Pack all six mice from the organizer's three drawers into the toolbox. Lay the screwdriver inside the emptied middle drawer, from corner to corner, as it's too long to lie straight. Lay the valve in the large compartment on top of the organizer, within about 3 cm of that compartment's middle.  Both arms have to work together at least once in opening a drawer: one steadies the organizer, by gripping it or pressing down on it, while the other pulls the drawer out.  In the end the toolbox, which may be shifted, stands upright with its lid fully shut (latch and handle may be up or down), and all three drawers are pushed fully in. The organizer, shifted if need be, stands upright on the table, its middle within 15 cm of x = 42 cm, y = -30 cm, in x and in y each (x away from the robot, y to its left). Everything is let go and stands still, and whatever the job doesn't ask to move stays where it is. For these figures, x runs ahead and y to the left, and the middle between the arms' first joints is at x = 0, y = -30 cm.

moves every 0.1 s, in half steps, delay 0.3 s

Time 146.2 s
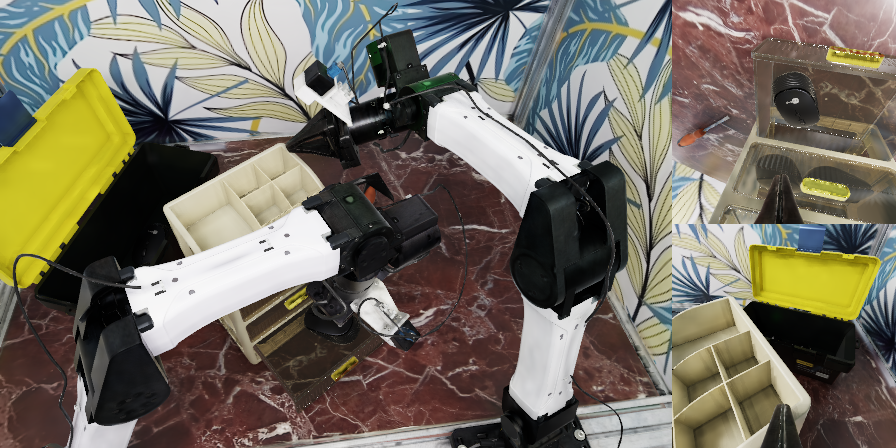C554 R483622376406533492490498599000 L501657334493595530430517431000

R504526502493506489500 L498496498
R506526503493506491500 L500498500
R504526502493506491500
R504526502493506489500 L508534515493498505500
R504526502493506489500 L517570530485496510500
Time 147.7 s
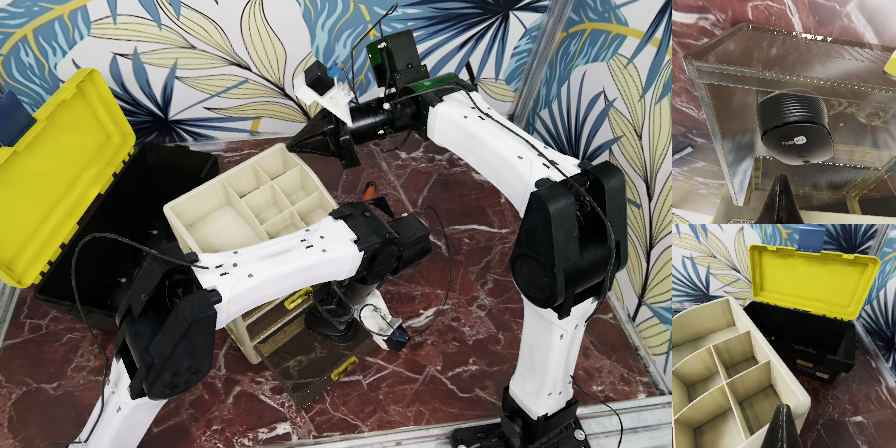C554 R483622376406533492490498599000 L500680340483596521431504427000

R504526502493506489500 L506544497
R504526502493506489500 L505538494
R504526502493506489500 L498532480
R504526502493506489500 L492530465494500499500
R506526503493506491500 L485528454494500501500
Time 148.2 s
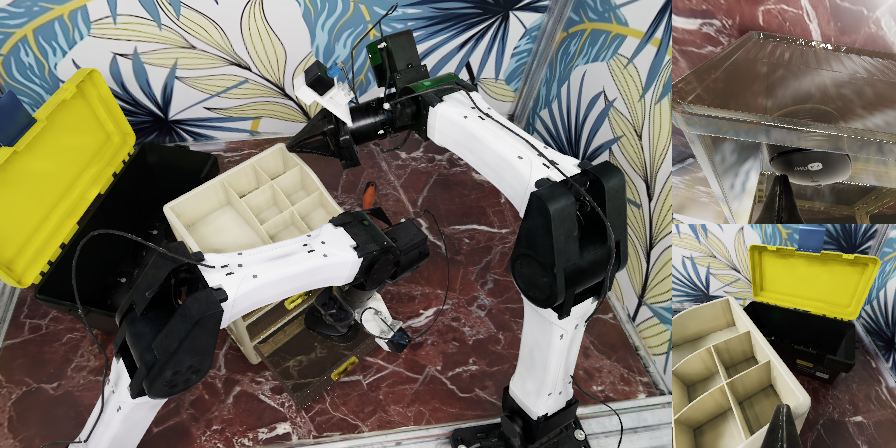C554 R483622376406533492490498599000 L501683342486596523432507427000

R506526503493506489500 L478528443492500503500
R504526502493506489500 L481526437490500503500
R504526502493506489500 L479526433490498503500
R504526502493506489500 L484528446488498503500
R504526502493506489500 L489528456488498503500
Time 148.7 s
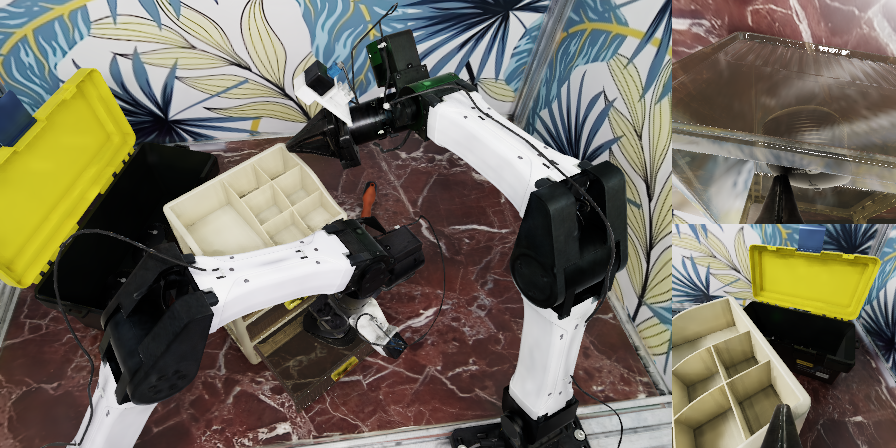C554 R483622376406533492490498599000 L500683339488596525431510428000

R504526502493506491500 L494514467488498503500
R504526502493506489500 L494500467488498503500
R506526503493506489500 L494478467488498503500
R504526502493506489500 L496458465488498503500
R504526502493506489500 L501438470490496499500
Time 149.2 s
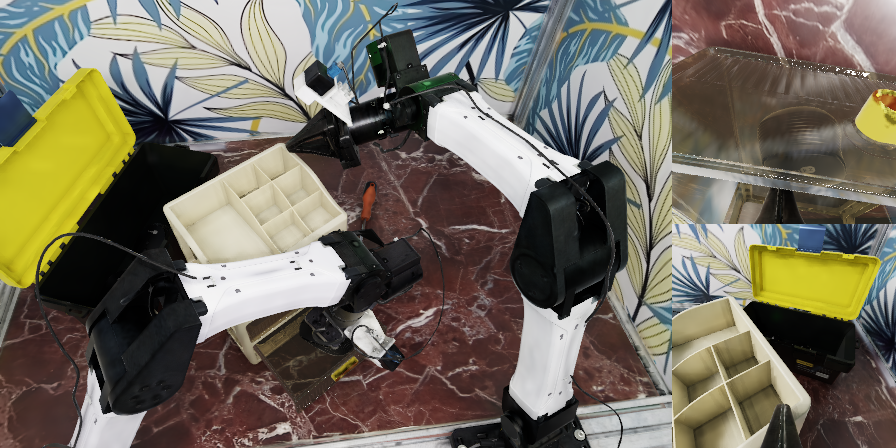C554 R483622376406533492490498599000 L498683336487596526431510428000

R504526502493506489500 L503428472492494497500
R504526502493506489500 L494432463488476497540
R506526503493506491500 L487438454487458494540
R504526502493506491500 L485460452485452494540
R504526502493506489500 L483480454484454496540
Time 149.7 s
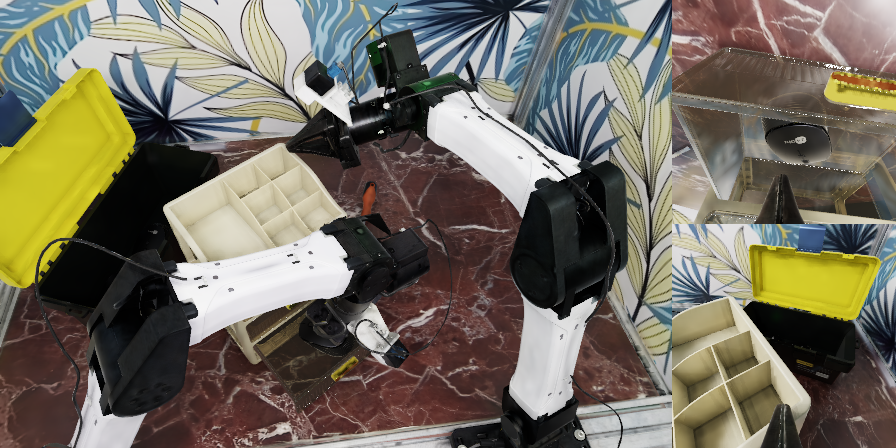C554 R483622376406533492490498599000 L499675333486596522432507427007

R504526502493506489500 L488490462488468497533
R504526502493506489500 L495492473492478497514
R504526502493506491500 L500490480494488495500
R504526502493506489500 L502490482494492495500
R504526502493506489500 L504490484494496495500
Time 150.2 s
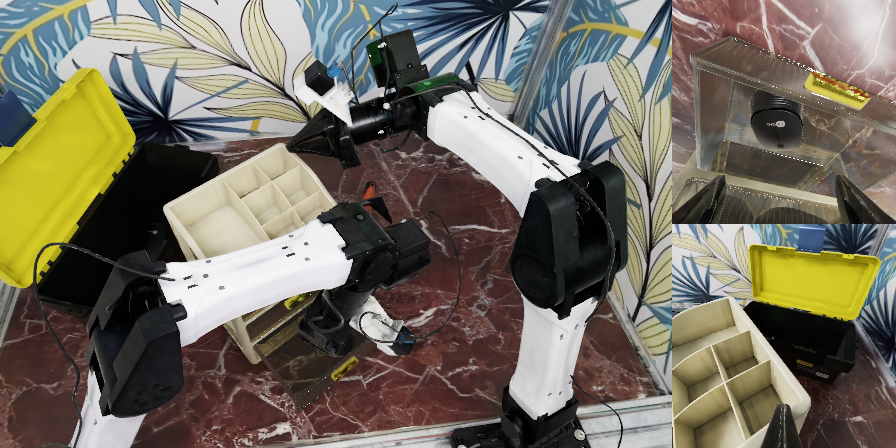C554 R483622376406533492490498599000 L496670329483598514450504413078

R504526502493506489500 L504490486496496496500
R504526502493506491500 L503490488
R506526503493506489500 L503492492
R504526502493506489500 L503494494
R504526502493506489500
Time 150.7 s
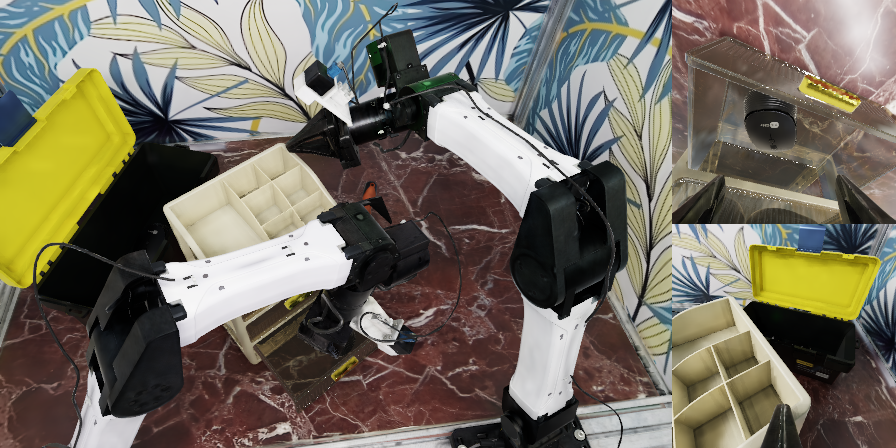C554 R483622376406533492490498599000 L496670327483598512454503411079

R504526502493506489500
R506526503493506489500
R506526503493506489500
R504526502493506489500 L499516510500506500500
R504526502493506489500 L498530520502512500500
R504526502493506489500 L497546526502516500500
R506526503493506489500 L497556530502516500500
R504526502493506489500 L499558530504512498500
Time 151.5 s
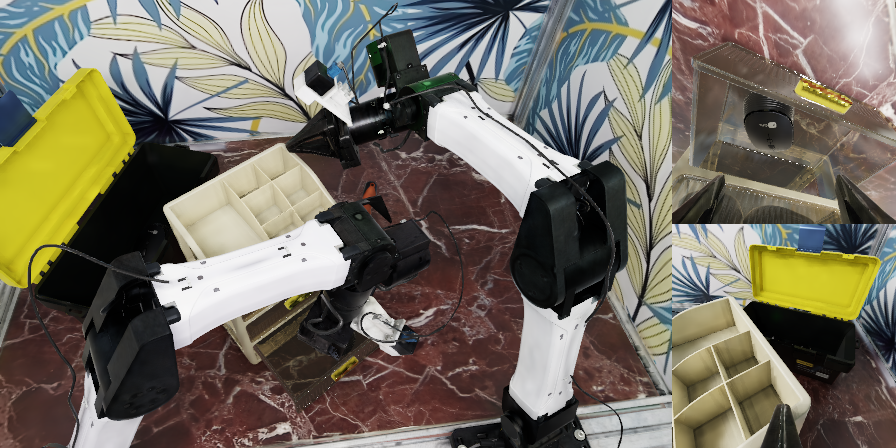C554 R483622376406533492490498599000 L497669326485598511454503411079

R504526502493506489500 L501562528504508498500
R504526502493506489500 L501562522504506498500
R504526502493506489500 L502560520504506498500
R506526503493506489500 L500558520504504500500
R504526502493506489500 L498556520
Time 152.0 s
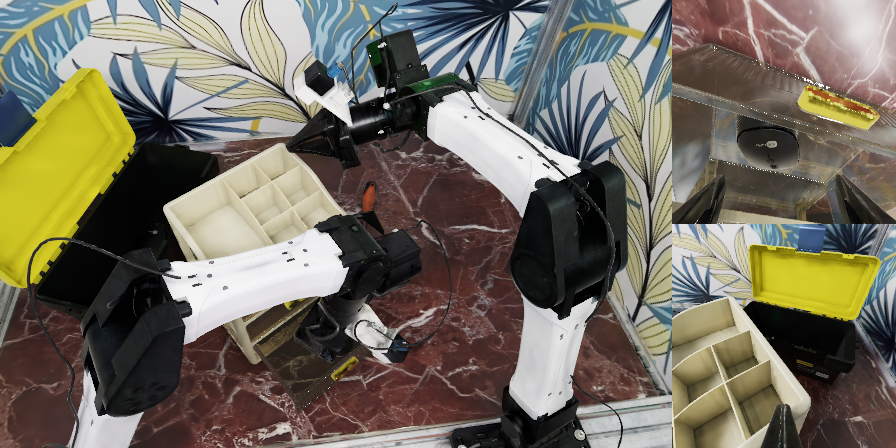C554 R483622376406533492490498599000 L496678328485598511448502414079

R504526502493506489500 L498554518
R504526502493506491500 L494556515
R504526502493506489500 L492558513499502506493
R504526502493506489500 L491560511499502506493
R504526502493506489500 L491552511499502508495
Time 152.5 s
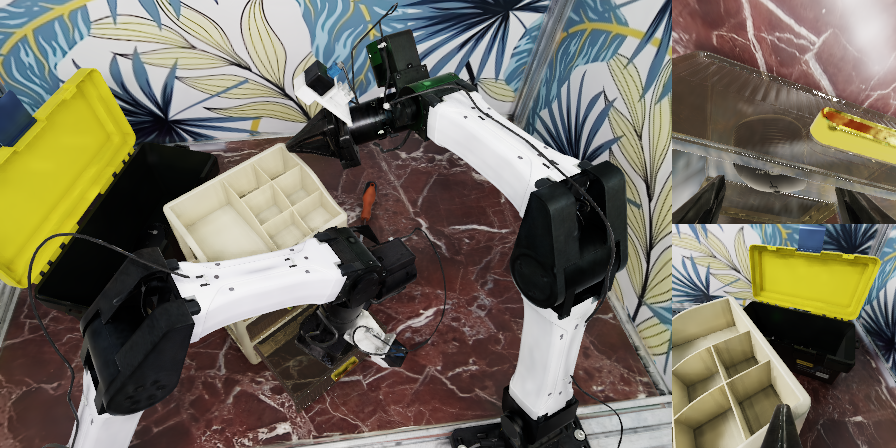C554 R483622376406533492490498599000 L496684329488598513448505415079

R504526502493506489500 L489546509499502508500
R504526502493506489500 L491538509499502506500
R504526502493506489500 L489536509499502506500
R504526502493506489500 L489536507499502508460
R504526502493506491500 L489534507499502508460
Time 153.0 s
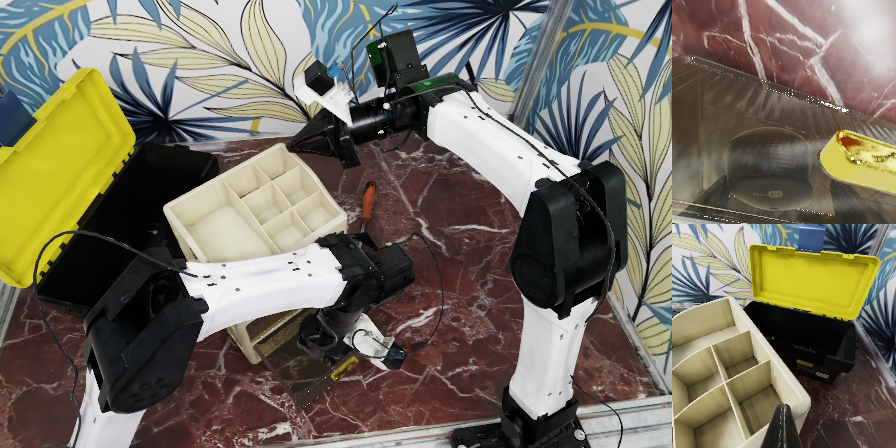C554 R483622376406533492490498599000 L496687330488598513448505415072

R506526503493506489500 L489530505499502508460
R504526502493506489500 L490530503497502506460
R504526502493506489500 L492530503497502506460
R504526502493506491500 L492530501497500506490
R506526503493506489500 L492530499497500506490
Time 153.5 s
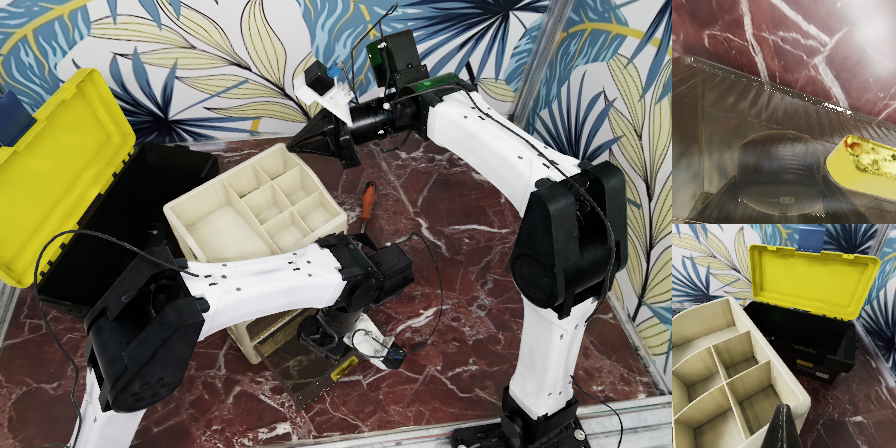C554 R483622376406533492490498599000 L496687330488598513447505415058

R504526502493506489500 L492530499497500506490
R504526502493506489500 L494528499497500506490
R506526503493506491500 L494528499497500506490
R504526502493506491500 L494528499497500506490
R504526502493506489500 L494528499497500506490
R504526502493506489500 L494530499497500506490
R504526502493506489500 L494530499497500506490
R504526502493506491500 L494528499497500506490
R504526502493506491500 L494528499497500506490
R504526502493506489500 L494528499497500506490
R504526502493506489500 L494528499497500506490
R504526502493506489500 L496518496497500506490
R504526502493506491500 L499508492497500506490
R504526502493506489500 L504492486
R504526502493506489500 L508478483496500504490
R504526502493506489500 L508456483494500501490
R504526502493506489500 L510434481494500497490
R504526502493506489500 L512412479495498493490
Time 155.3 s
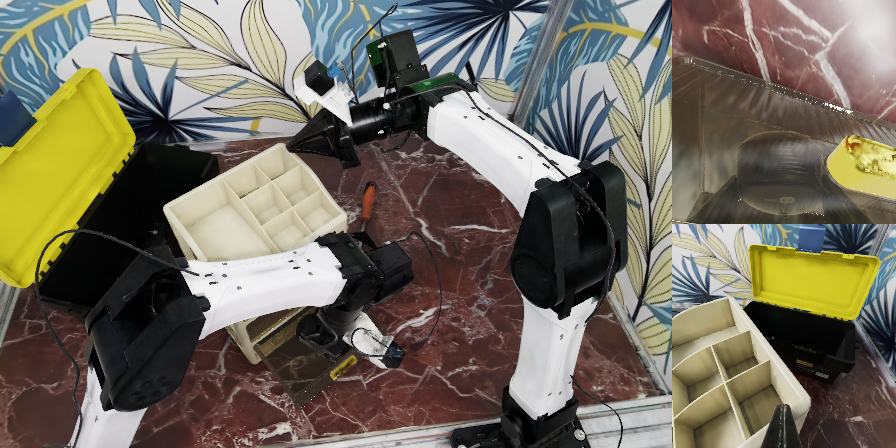C554 R483622376406533492490498599000 L496687330487598513447504415058

R504526502493506489500 L511398477491498489490
R504526502493506489500 L508396463491494487490
R504526502493506491500 L508394451492492483490
R506526503493506489500 L494392425492486479490
R504526502493506489500 L486386408493480473490
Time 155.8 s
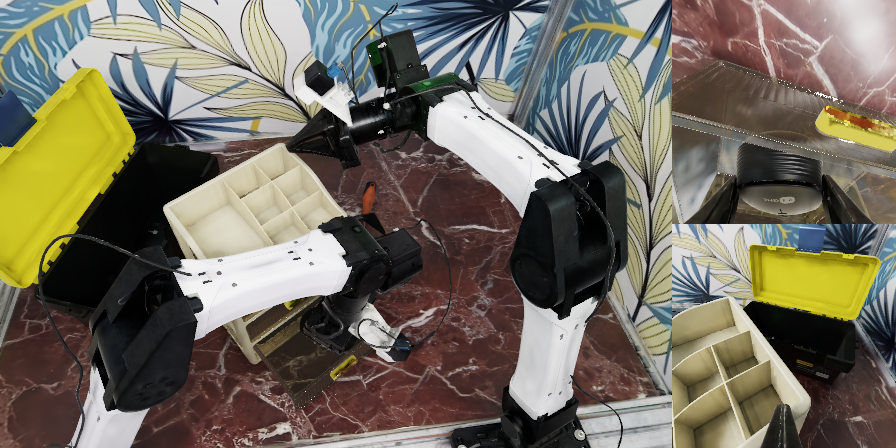C554 R483622376406533492490498599000 L498679330488599510447503415058

R504526502493506489500 L454384394493474469490
R504526502493506491500 L422388388491470469490
R504526502493506491500 L394400403491464469490
R504526502493506489500 L383410418493462469490
R504526502493506489500 L372424443495454469490
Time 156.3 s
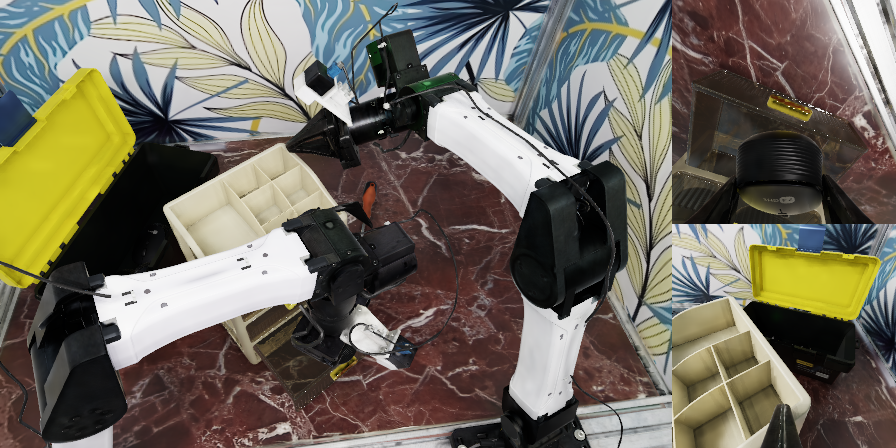C554 R483622376406533492490498599000 L495662316500600507454506412058

R504526502493506489500 L365434462495450471490
R504526502493506489500 L364444493497436475490
R504526502493506491500 L368450507499430478490
R506526503493506489500 L380460525500424482490
R504526502493506489500 L391466534502422484490
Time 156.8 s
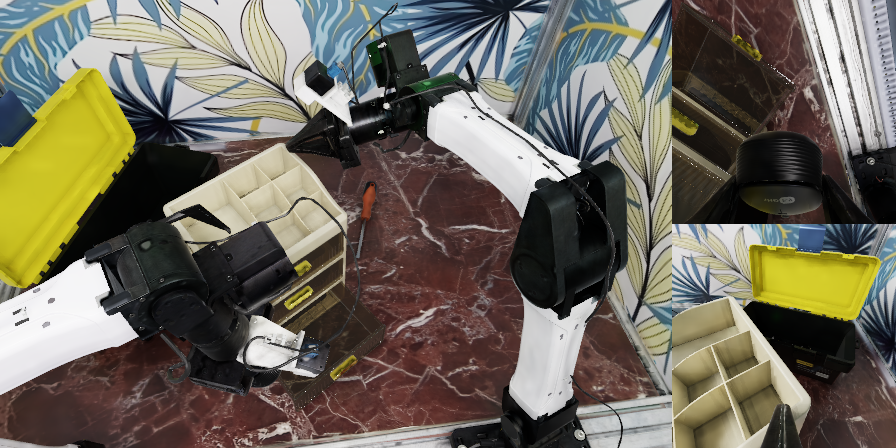C554 R483622376406533492490498599000 L469647305516598509480512403058

R504526502493506489500 L404468547504418486490
R504526502493506489500 L411470556504418486490
R504526502493506489500 L411466574506416487490
R504526502493506489500 L411458590510416487490
R506526503493506489500 L411460607507422489490
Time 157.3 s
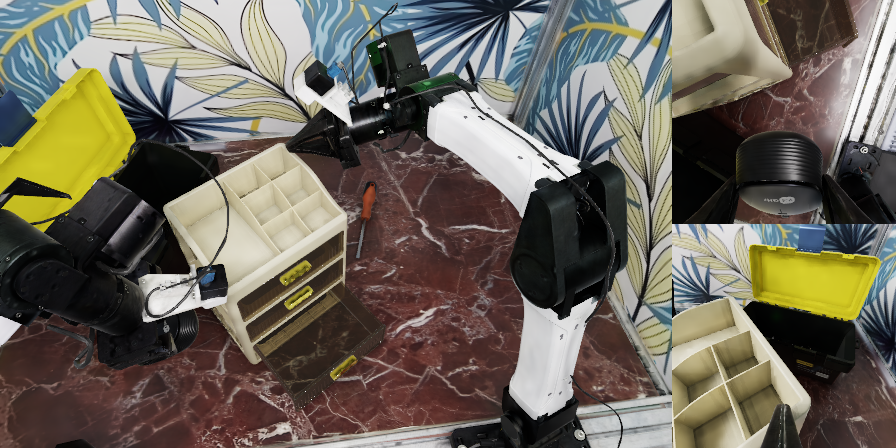C554 R483622376406533492490498599000 L443641313515597520535514407058

R504526502493506489500 L412464617507428489490
R504526502493506489500 L413470627507434491490
R504526502493506489500 L415476631505440491490
R504526502493506489500 L424486622501448492490
R504526502493506491500 L431496613497454492490
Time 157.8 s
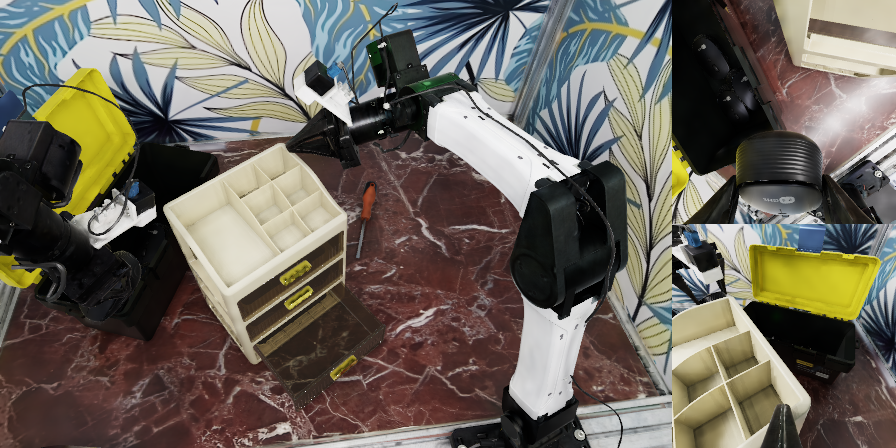C554 R483622376406533492490498599000 L421638331504597522579510440058

R504526502493506491500 L452506581493466493490
R504526502493506489500 L468510553491472493490
R504526502493506489500 L488500519494482495490
R506526503493506489500 L498486502500490496490
R504526502493506489500 L504478496504494498490
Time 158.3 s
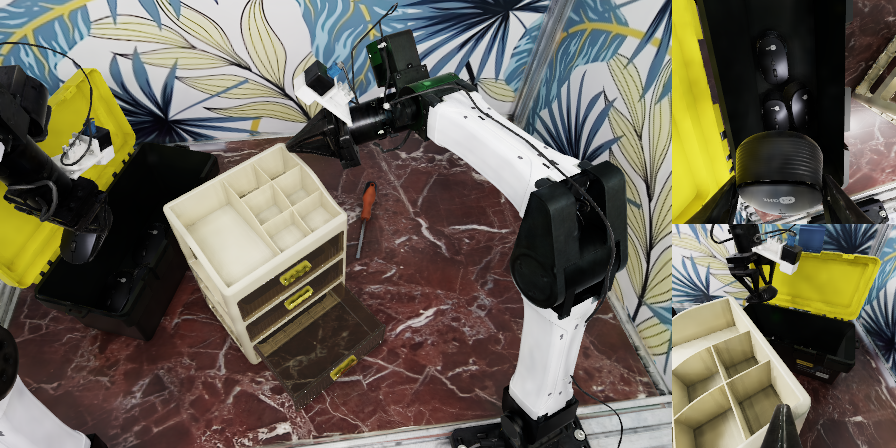C554 R483622376406533492490498599000 L406642354500599516594505466058

R504526502493506491500 L504476498506496499490
R504526502493506489500 L504476500508496499490
R504526502493506489500 L504476502508496499490
R504526502493506489500 L504478502508496499490
R504526502493506489500 L504480500506498499490
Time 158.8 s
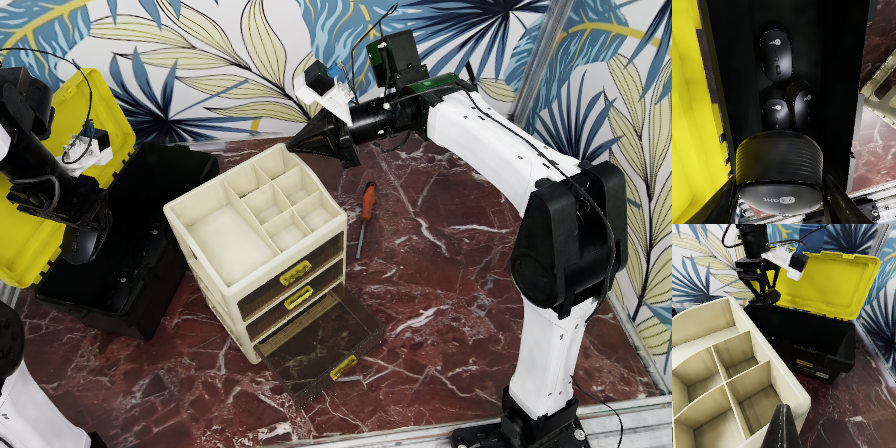C554 R483622376406533492490498599000 L405644355501599512596503471058

R506526503493506491500 L504486498
R506526503493506491500 L504490498
R504526502493506489500 L502492498
R504526502493506489500
R504526502493506489500
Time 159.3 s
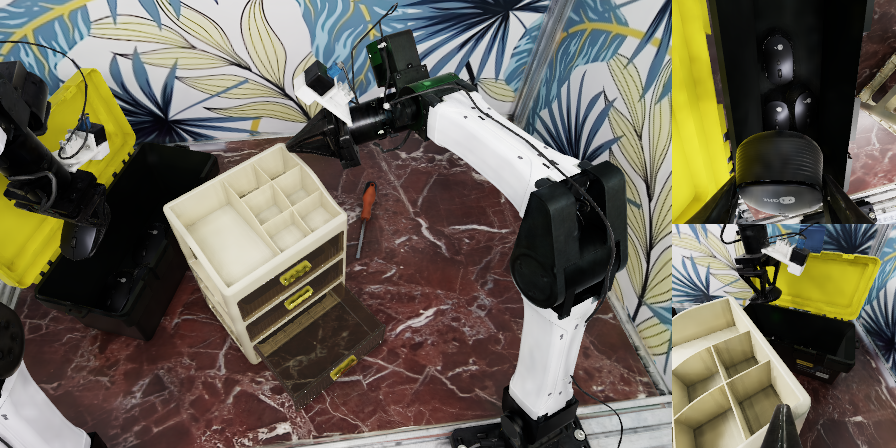C554 R483622376406533492490498599000 L405642356501599514596503472058

R504526502493506489500
R506526503493506489500 L500528500496500502490
R504526502493506491500 L498554500490500501490
R504526502493506489500 L498592498482500502490
R504526502493506489500 L494616503477500503490
R504526502493506489500 L493626507477500505490
R504526502493506489500 L490630513477500509490
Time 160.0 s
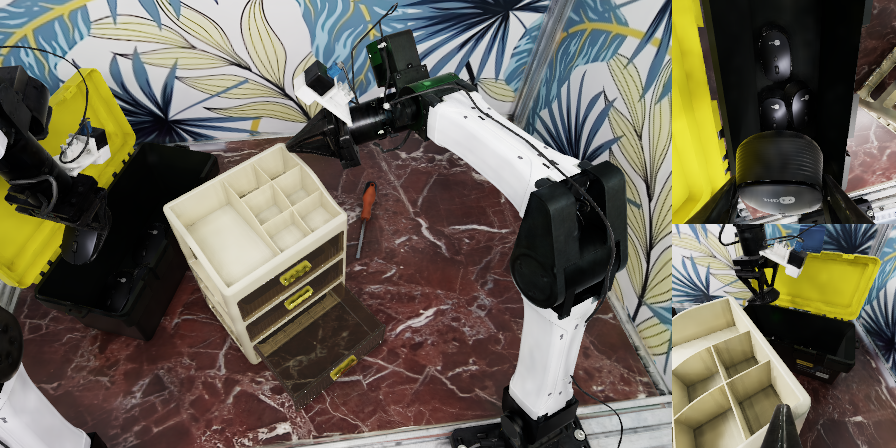C554 R483622376406533492490498599000 L405645354502599511596501472058

R504526502493506489500 L492618513479500510490
R504526502493506489500 L491606511481500510490
R506526503493506489500 L491592509485500508490
R504526502493506489500 L491588505487500509490
R504526502493506491500 L492584499487500507490
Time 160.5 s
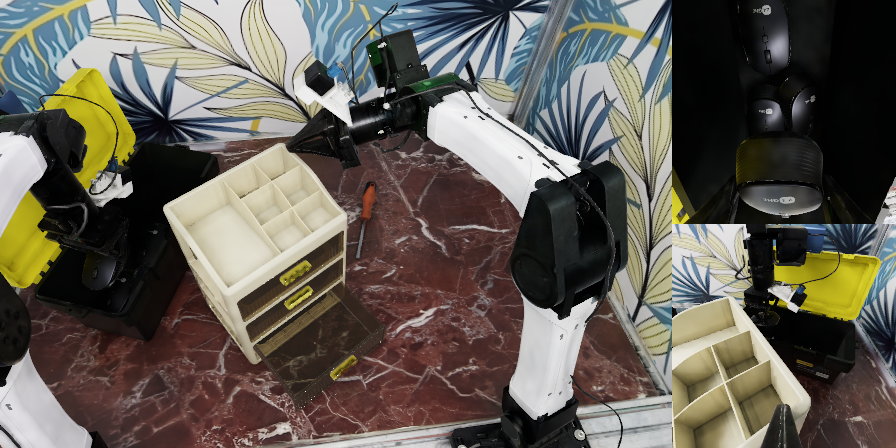C554 R483622376406533492490498599000 L406664354501600499596498472058

R504526502493506489500 L494580497487500507490
R504526502493506489500 L494562497489500507490
R504526502493506489500 L494546495489500507490
R504526502493506491500 L495534493491500505514
R504526502493506489500 L495532491489502505514
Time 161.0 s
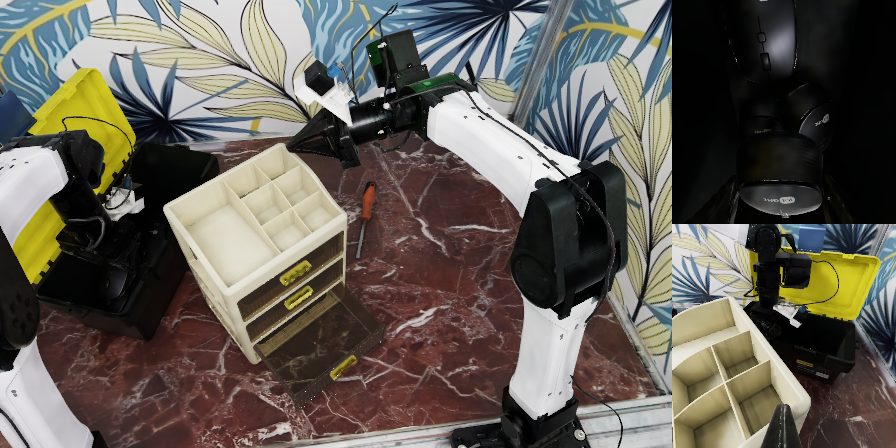C554 R483622376406533492490498599000 L405676355500600494596499473058

R504526502493506489500 L495532489489502505513
R504526502493506489500 L495532489489502505500
R506526503493506489500 L495528489490502503500
R504526502493506491500 L497520492494500501500
R504526502493506489500 L498508496
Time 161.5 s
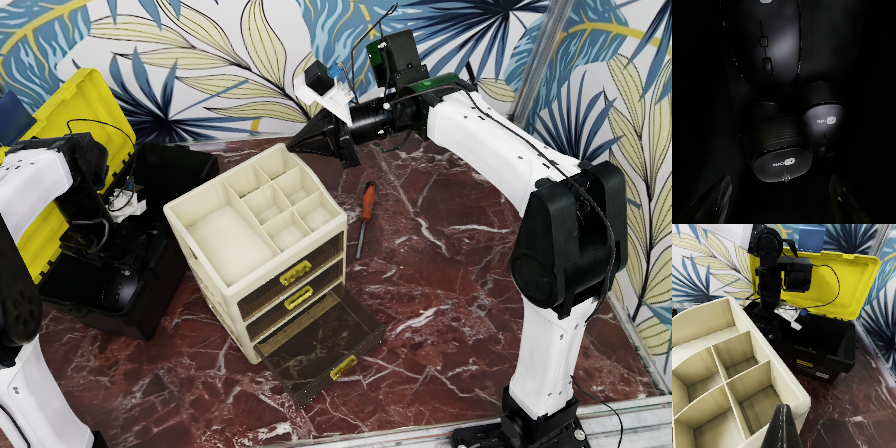C554 R483622376406533492490498599000 L405677356499600494596500473071

R504526502493506489500
R506526503493506491500
R504526502493506491500
R504526502493506489500
R504526502493506489500
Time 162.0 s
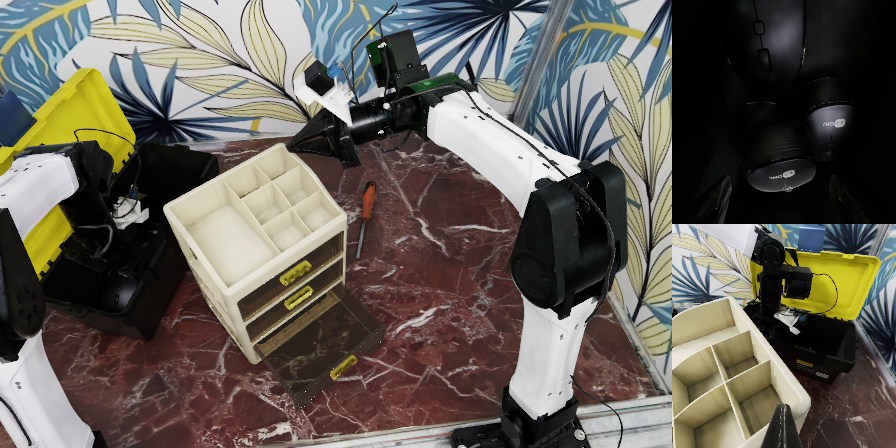C554 R483622376406533492490498599000 L405680355498600490596500473071

R504526502493506489500
R506526503493506489500
R504526502493506489500
R504526502493506491500
R504526502493506489500
R504526502493506489500
R504526502493506491500
R504526502493506489500 L500474498502500500500
R504526502493506489500 L498448498506500499500
R504526502493506489500 L500418498510500497500
R504526502493506489500 L500392502516500498500
R506526503493506489500 L502364500525502495500
R504526502493506489500 L503354494529502491500
R504526502493506491500 L503356488529502489500
R506526503493506491500 L506362487532502488500
R504526502493506489500 L523384472525502497500
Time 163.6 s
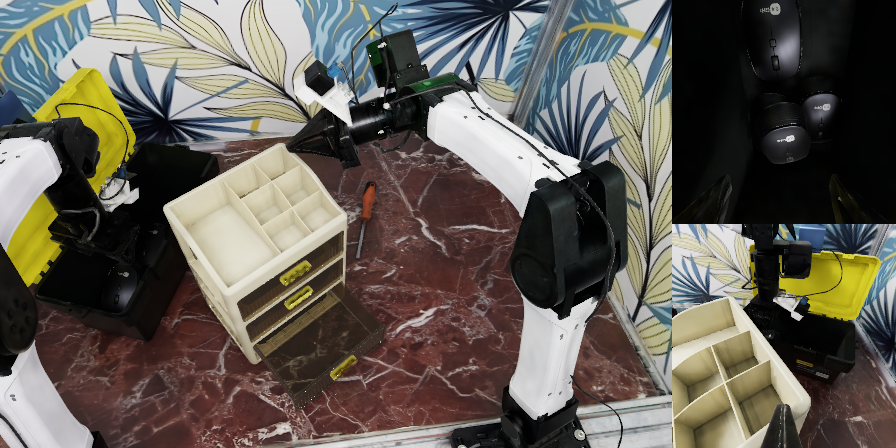C554 R483622376406533492490498599000 L404666356497600500596502473071

R504526502493506489500 L539404460517500506500
R504526502493506489500 L568422431518504516500
R506526503493506489500 L589434411521508525500
R504526502493506489500 L597454392523514527487
R504526502493506489500 L593470394527518525487
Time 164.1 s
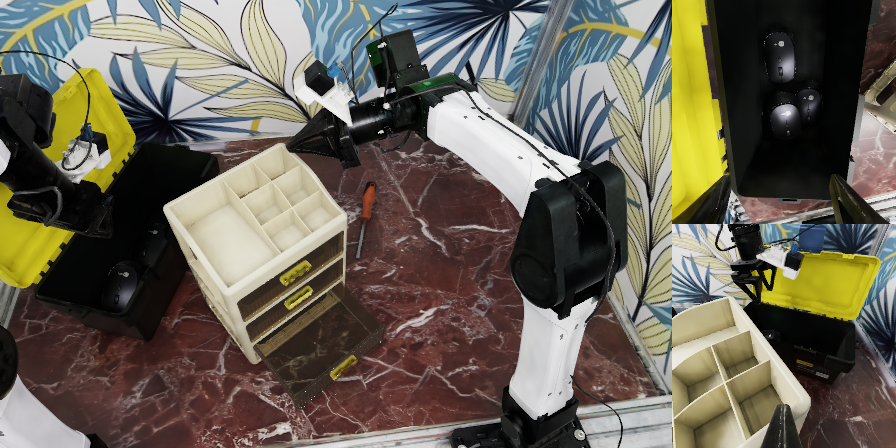C554 R483622376406533492490498599000 L407643353498598517596507473071

R504526502493506491500 L583490407526524521483
R506526503493506489500 L578502416526530519490
R504526502493506489500 L572508432526534515486
R504526502493506491500 L573510442529540511491
R504526502493506491500 L579518447531546510486
